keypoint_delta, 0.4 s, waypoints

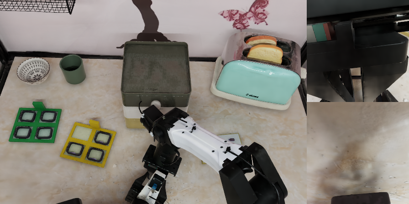R 21 835 264, -21 93 -29, 91 8 -40, 13. L 18 830 254, 38 34 86, 87 18 -45, 49. Camera 867, 1 84 54, 100 -2 0

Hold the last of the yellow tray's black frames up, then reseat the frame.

R501509503512500496488499506 L500494499488495506514502493
